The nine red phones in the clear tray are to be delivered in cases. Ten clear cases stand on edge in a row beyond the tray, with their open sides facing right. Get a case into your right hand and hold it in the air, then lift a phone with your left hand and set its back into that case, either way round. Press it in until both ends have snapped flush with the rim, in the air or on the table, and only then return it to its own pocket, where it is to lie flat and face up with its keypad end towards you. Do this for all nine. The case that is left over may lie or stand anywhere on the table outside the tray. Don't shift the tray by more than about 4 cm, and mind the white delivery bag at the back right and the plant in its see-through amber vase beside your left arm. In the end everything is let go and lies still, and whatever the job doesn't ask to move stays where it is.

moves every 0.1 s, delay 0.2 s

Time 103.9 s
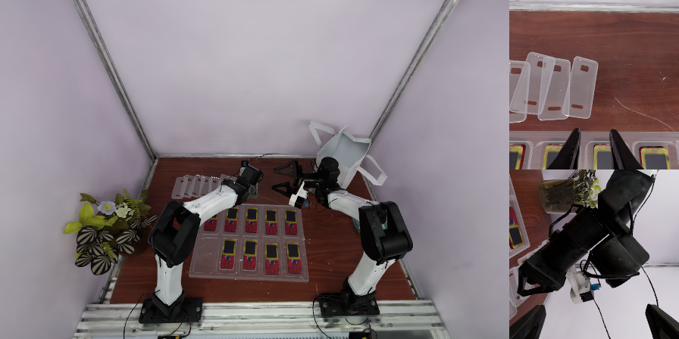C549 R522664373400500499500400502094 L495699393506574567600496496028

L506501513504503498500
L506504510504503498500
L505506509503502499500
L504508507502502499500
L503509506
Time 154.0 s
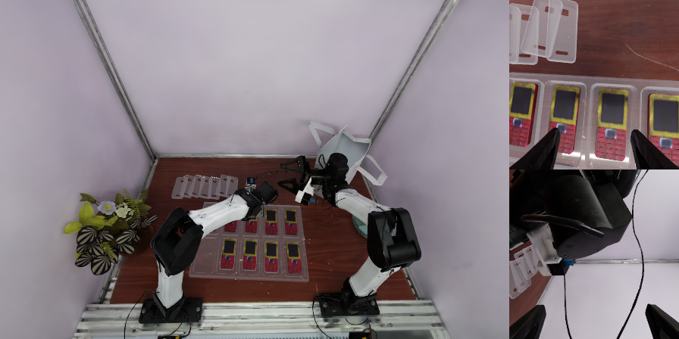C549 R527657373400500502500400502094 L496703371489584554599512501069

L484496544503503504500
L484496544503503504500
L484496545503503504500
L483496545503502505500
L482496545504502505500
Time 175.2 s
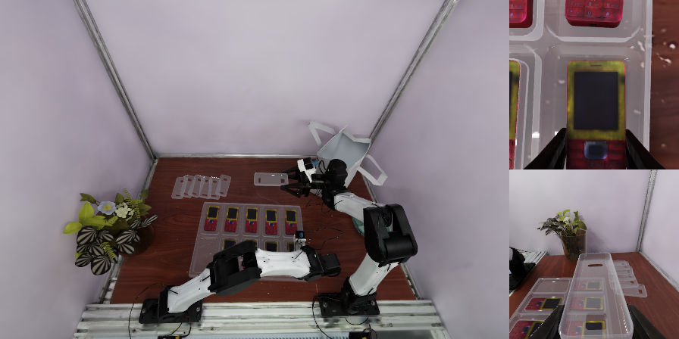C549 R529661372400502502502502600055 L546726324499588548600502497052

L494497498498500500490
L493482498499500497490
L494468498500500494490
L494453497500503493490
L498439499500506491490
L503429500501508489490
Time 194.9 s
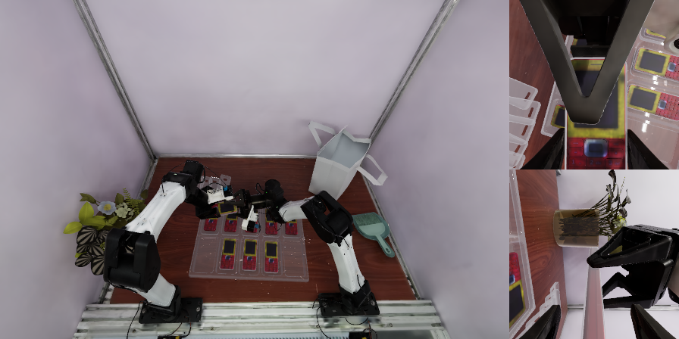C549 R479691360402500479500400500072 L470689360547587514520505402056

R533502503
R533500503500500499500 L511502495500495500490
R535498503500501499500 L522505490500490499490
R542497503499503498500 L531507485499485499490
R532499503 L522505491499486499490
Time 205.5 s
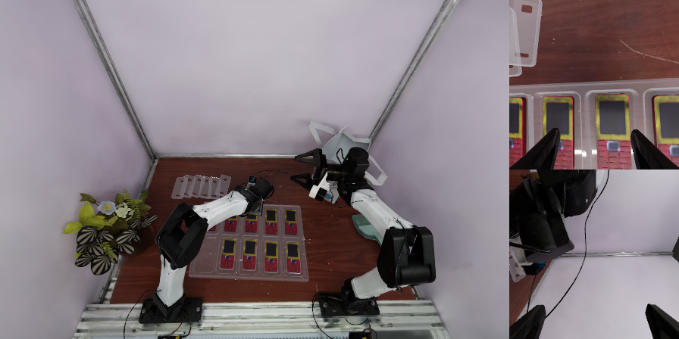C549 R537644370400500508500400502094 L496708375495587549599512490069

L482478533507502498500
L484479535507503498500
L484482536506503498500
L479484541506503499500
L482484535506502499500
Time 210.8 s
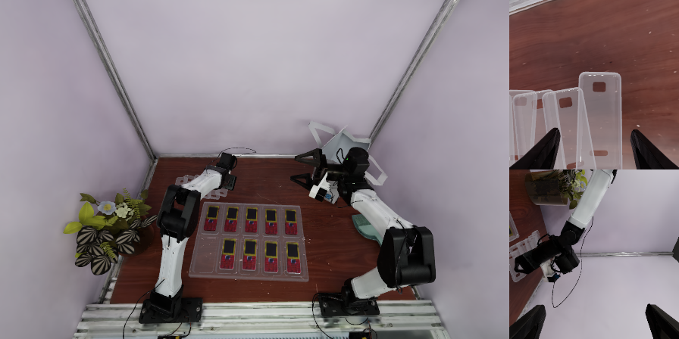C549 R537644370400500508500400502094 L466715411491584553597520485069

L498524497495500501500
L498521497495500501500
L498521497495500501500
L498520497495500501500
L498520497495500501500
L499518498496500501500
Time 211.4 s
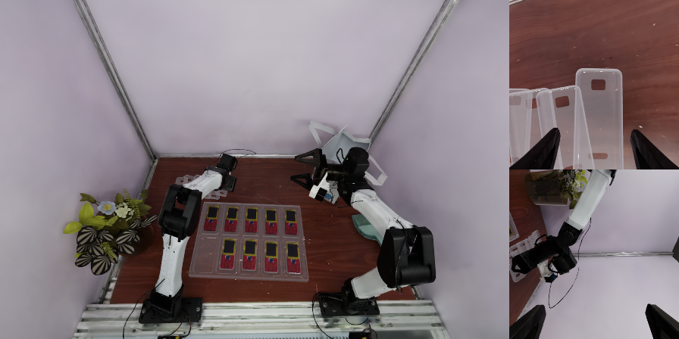C549 R537644370400500508500400502094 L466718411491585551597520484069

L500511498
L500503500
L501498501
L501497501
L501498500
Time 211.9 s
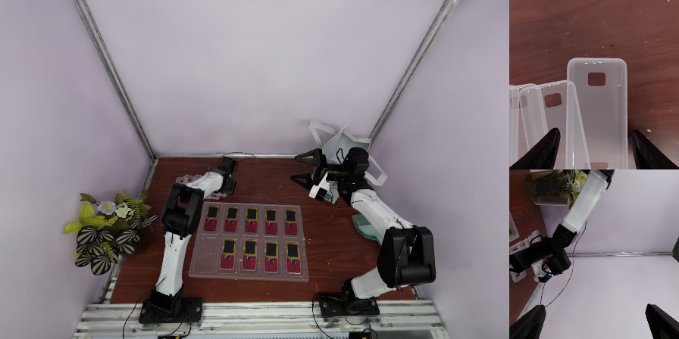C549 R537644370400500508500400502094 L465723410490587548596521484069

hold
hold
L500499500500500500481
L500499500500500500481
L500499500500500500490
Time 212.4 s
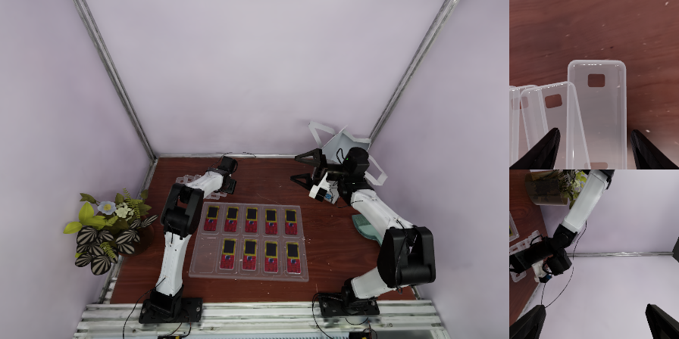C549 R537644370400500508500400502094 L465723410490587548597520484064

hold
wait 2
L500484501503500499500
L501469503507500498500
L501455504510500497500
L501455504509500497500
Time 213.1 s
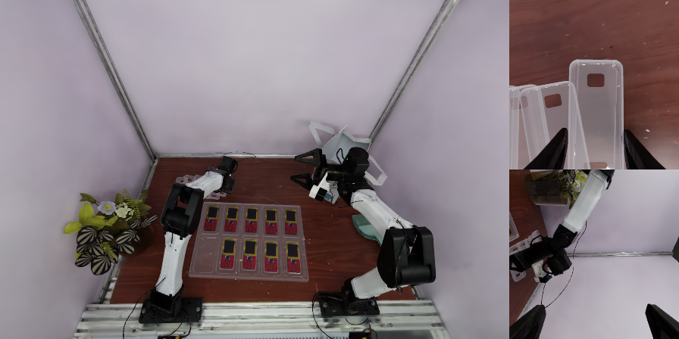C549 R537644370400500508500400502094 L465723410490587548597520484052

R496506503494499501500 L501450502511500496500
R491513505488498501500 L501451500511500496500
R489517506485498501500 L501455498511500497500
R485525509479497501500 L502459490508507497500
R481529509475497501500 L502464482504515497500
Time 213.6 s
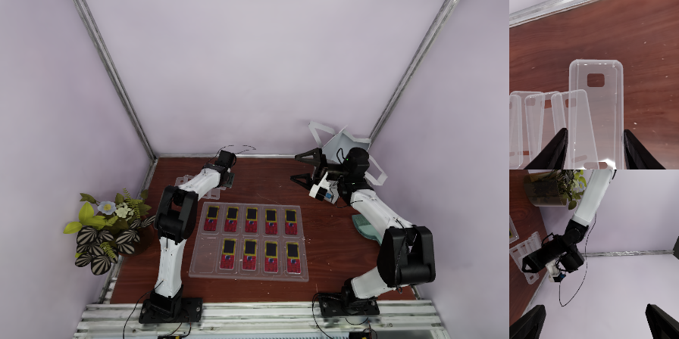C549 R537644371400500507501400506094 L466708411492582556597519485052

R478532509473497501500 L503474473501521497500
R478533509472497501500 L503479468500525497500
R478533508471498501500 L504484464498527497500
R478532507471498501500 L507486463498529497500
R478532505471498500500 L508487462498530497500
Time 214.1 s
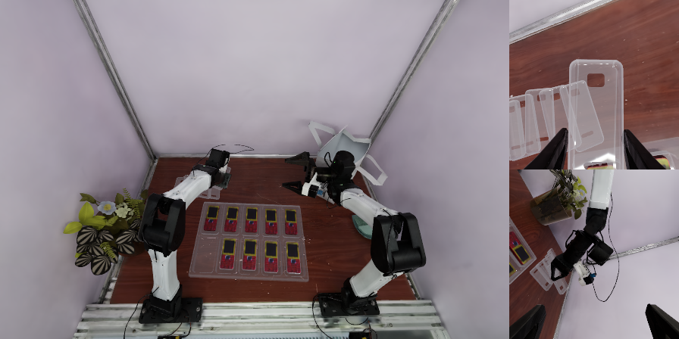C549 R530654372400501502500406535094 L465699403505582557594516469052

R477531504472498500500 L508489459497530497500
R478532502471498500500 L508489458497530497500
R478533501471498500500 L508490457496530497500
R478534500471498499500 L508491455496531498500
R478533499471498499500 L508492453496531497500
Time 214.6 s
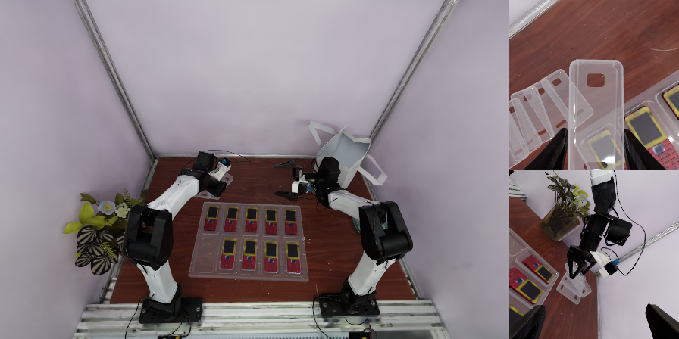C549 R522664371400501498498423564094 L466695391525584548579511439052

R478532497472498498500 L507493452495531497500
R478534496472498498500 L507493451495531497500
R478534494471498498500 L507492450494531497500
R479535493471498498500 L507492449494531496500
R479535492471498497500 L507490449494530496500
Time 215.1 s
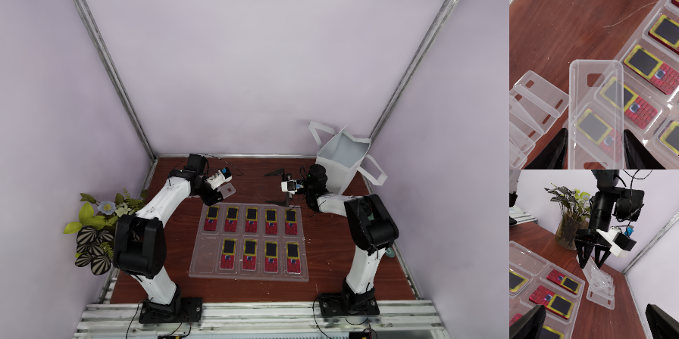C549 R515674369400502493493450586094 L468693377540586532553506416052

R480533491472498497500 L506488450495530495500
R478532489472497497500 L506487463497522495500
R477533487472497497500 L506488476499514496500
R468526488478497497500 L506489486501508496500
R461517489485497498500 L505490491501504496500
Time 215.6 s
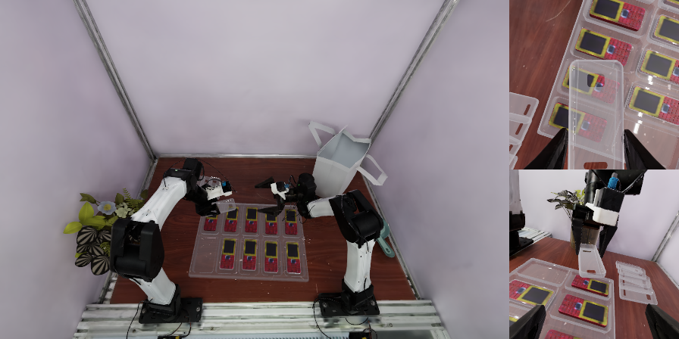C549 R507685365401503487487483598094 L469692363548587511525498403052

R458508492491497500500 L505490493501503496500
R467503498495498501500 L505490494501502496500
R472502500 L504492495501501497500
R476502500498500500500 L503495497
R475502499 L502498498
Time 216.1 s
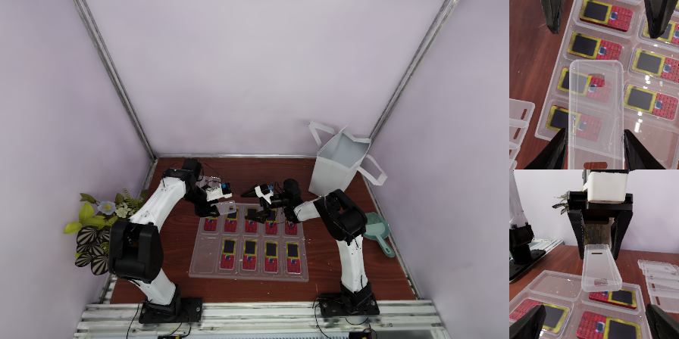C549 R495689360402503481481500598094 L470690361550586509520499402052

R477504498500499500500 L501501499
R481507499 L500502499
R484509500 L500502499
R485509501498500499500 L500502499
R485508500 L500502499
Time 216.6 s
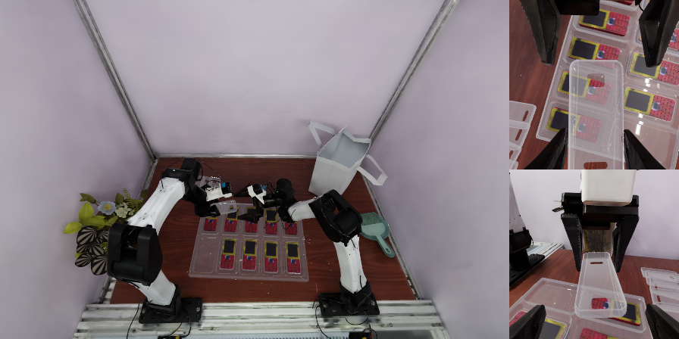C549 R488687358402501479479499598094 L470689360552585510520499402052

R485508500 L500502500
R485508499 L500502500
R488508500 L500502500
R491509501 L500502500
R493510502 L500502500
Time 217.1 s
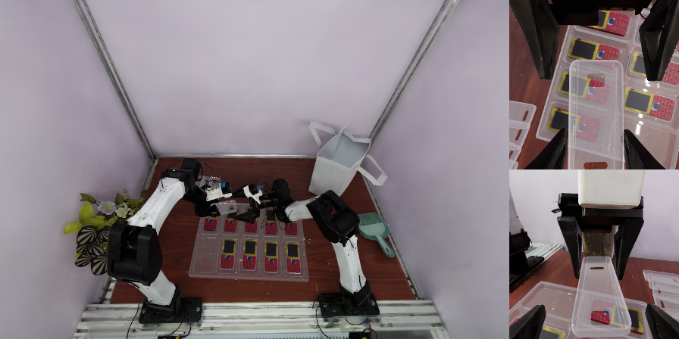C549 R484686357402501478478499598094 L470689360552585510520499402052

R494510502 L499502500
R494510502 L499502500
R495508501
R497504500
hold
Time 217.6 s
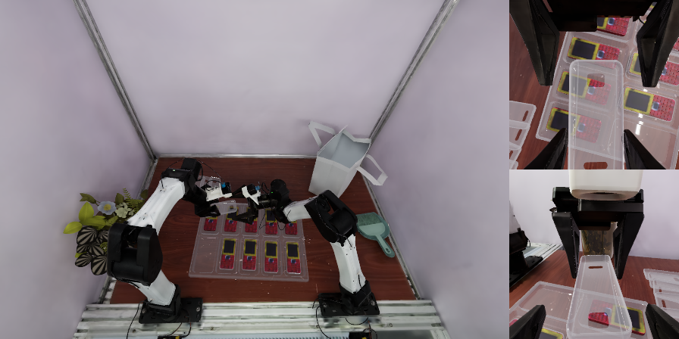C549 R483688358402502479479501598094 L470689360552585510520499402052

hold
hold
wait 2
R500500500500499501460
R500500500500499501460
R500499499501499501460
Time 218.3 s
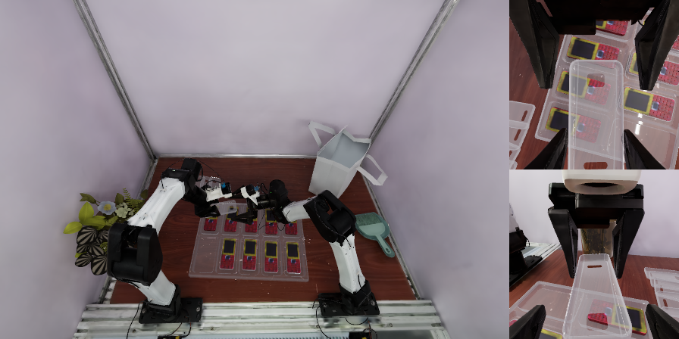C549 R482688358402502479479501598085 L470689360552585509520499402052

R501498499501499501460
R501498499501499500460
R501498499501499500460
R500498500501500500460
L500500500500501500522
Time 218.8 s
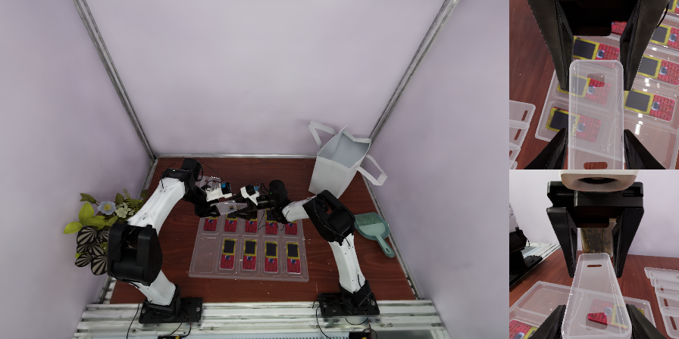C549 R482689358402502479479502598055 L470689360552585510520499402052

L500500500500501500522
L500500500500501500513
hold
hold
hold
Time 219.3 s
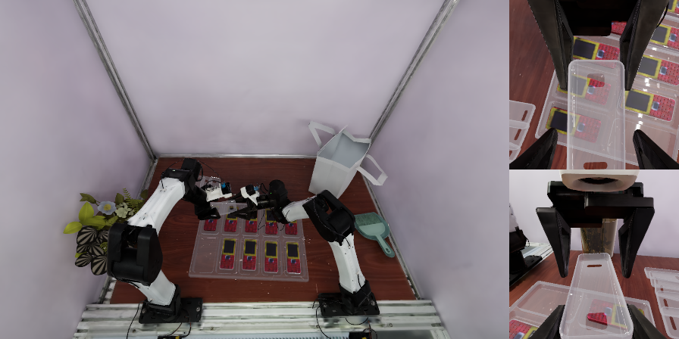C549 R482689358402502479479501598055 L470689360552585510520499402074

R515498504 L500496500
R529497507 L501491500
R541497508500501500490 L501486500
R536495507 L501487501
R536491506502502502490 L500488501
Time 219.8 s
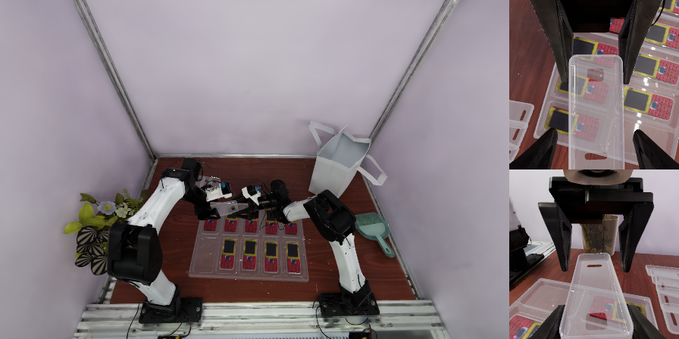C549 R485690359402503479479503598055 L470689360551585509520498402074

R537489504503502502490 L500489499
R543491503502503501490 L500487500
R534491503502503501490 L500489500
R534489504502504501490 L500493500
R536489503502505501490 L500496500
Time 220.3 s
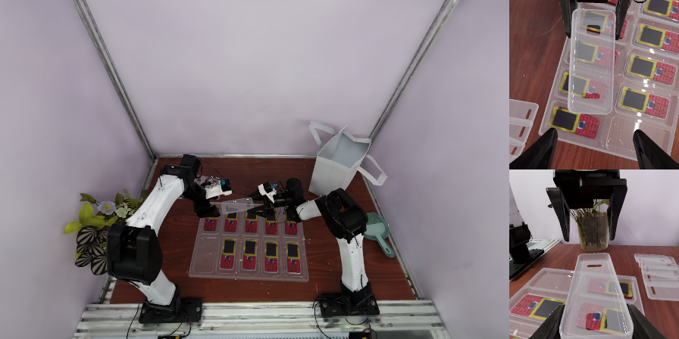C549 R500690363401503484484504599055 L470685360551585509520499402074

R542488502502506500490 L501496501
R541477507502506501490 L501496501
R536468509502506501490 L501496502
R530465508501504501490 L500497501
R527464505498504500490 L500498501
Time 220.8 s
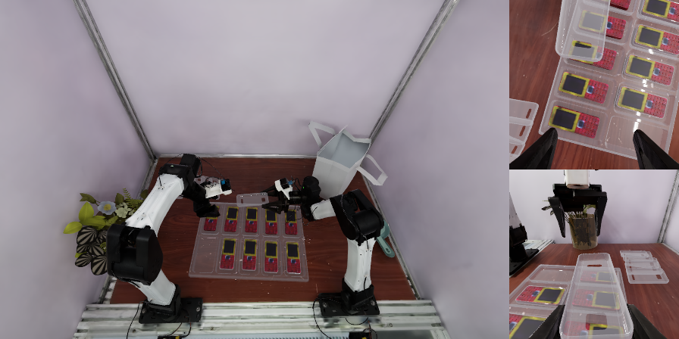C549 R514685367400503493493502600055 L470684360551585509520498402074

R525463505496504500490
R524461506496504500490
R516472504496503500490
R517472503496503499490
R519471501495503499490
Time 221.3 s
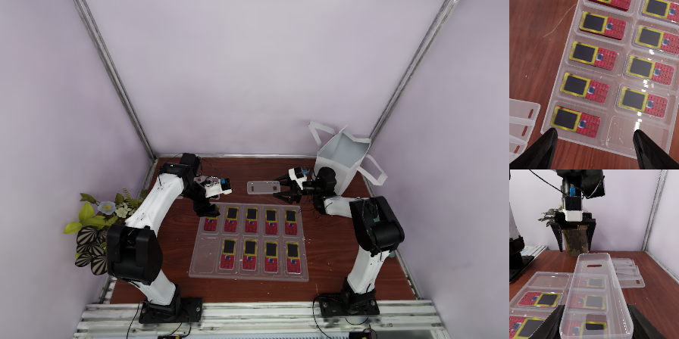C549 R524670371400502499499498600055 L470683360551585509519499402074

R524462501496504500490
R519469500498503500490
R518470497497503500490 L513503501500494499488
R518471495495503500490 L525506501500489498488
R523465494496504500490 L534510502500484498493
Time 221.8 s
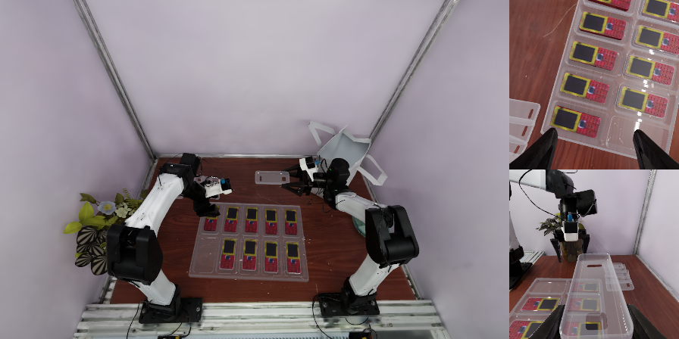C549 R530658372400502503503498600055 L470683360551585509520499402071

R518470495497504500490 L524506503501486499500
R517469492497503500490 L521501508504482499500
R518470489496503500490 L524500511505480499500
R523466488495505501490 L529504510504478499500
R518473490496504501490 L523501509504483499500
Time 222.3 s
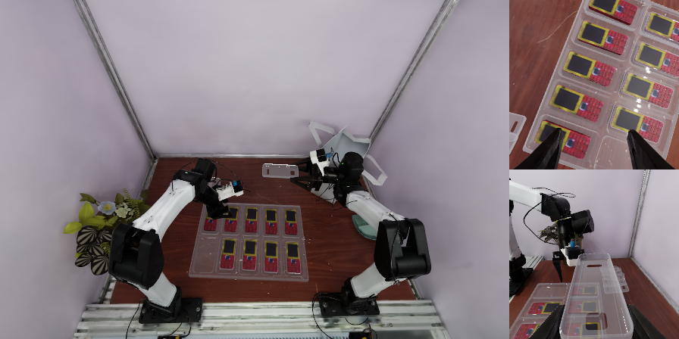C549 R536646370400502508508498600055 L481688360551585512530495405062

R516472487497503501490 L521501511504481498500
R516471485496503500490 L523502512505479498500
R520466481496505500490 L529505511505477498500
R515472484497504500490 L523502509505482498500
R508485490497502500490 L524502513505479497500
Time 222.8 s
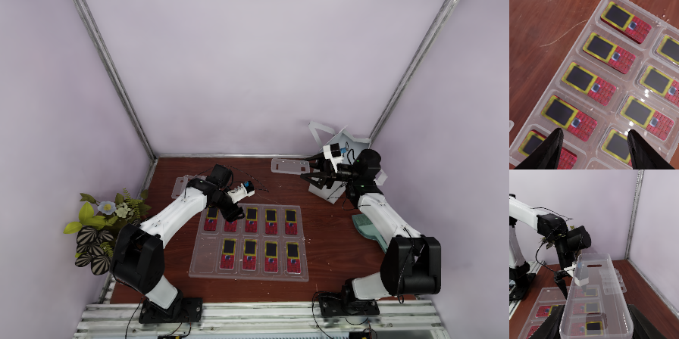C549 R543635365401501512512499599055 L493691360548585521546495411062

R503499498495500501490 L528506515504476497500
R503505503494501501490 L528509515503476498500
R503505503495501501490 L535513512503476498500
R503506503496501500490 L535510516504474497500
R503506503497501500490 L533503518505475496500
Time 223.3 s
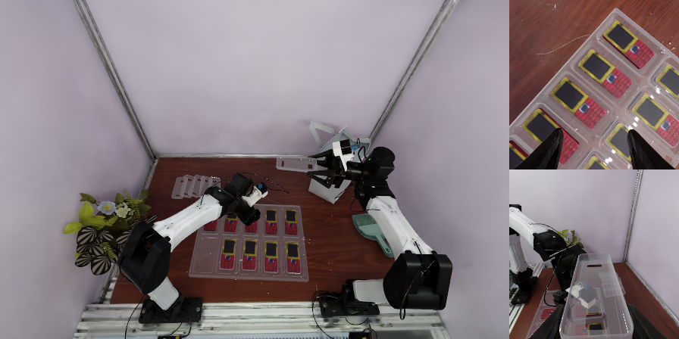C549 R545628361401501514514499599055 L505694359544585530561496421062

R502505503 L536499520507474495500
R501504502 L537498520507472495500
R500503501 L534499518507474495500
R500502500 L535501517506474495500
L534502517506472496500
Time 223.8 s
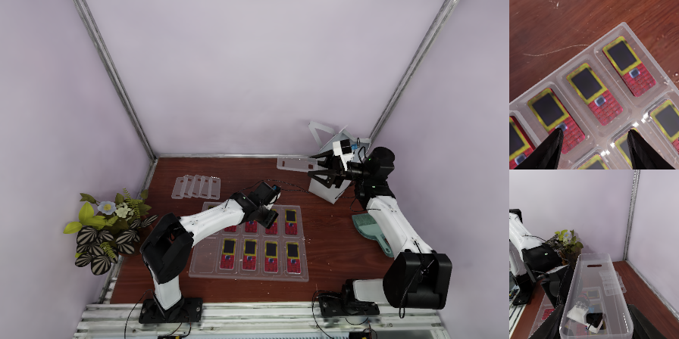C549 R546629362401501515515501599055 L520700360536585538577496437062

L532501517506474496500
L531504513505474497500
L529507511504473498500
L525506511504475498500
L524510509504474499500
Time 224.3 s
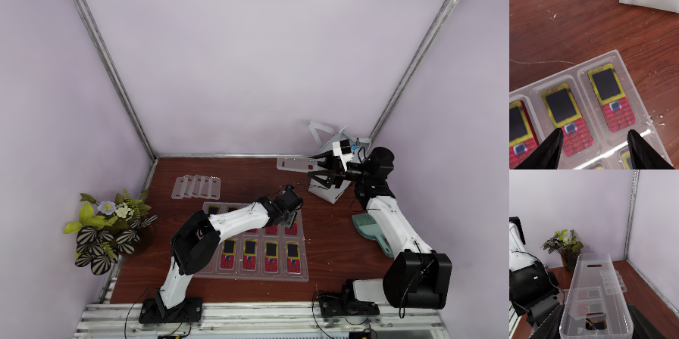C549 R546629362401501515515502599055 L536703363528583548590495457062

L518512507504475500500
L516513508504475500500
L505510506503481501500
L494512505503485502500
L488512505503488503500
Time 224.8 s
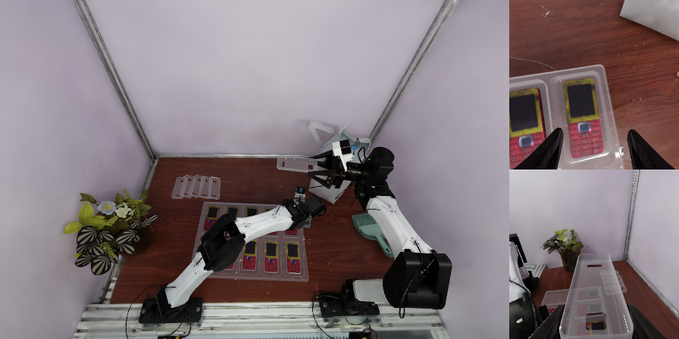C549 R546629362401501515515502599055 L550708364519582554597492478062

L490513506504490503500
L491516506504492503500
L492515505504493504500
L493513504504493503500
L493513504504494503500
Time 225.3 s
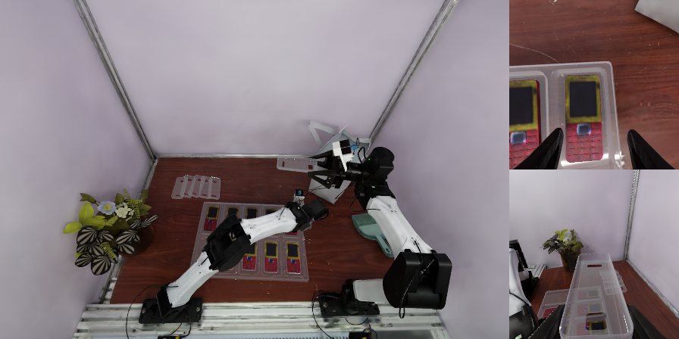C549 R546629362401501515515502599055 L549712364513583555599493487062

L494514504503494503500
L494512504504495503500
L494510504504495503500
L495506504504495502500
L495504504504496502500
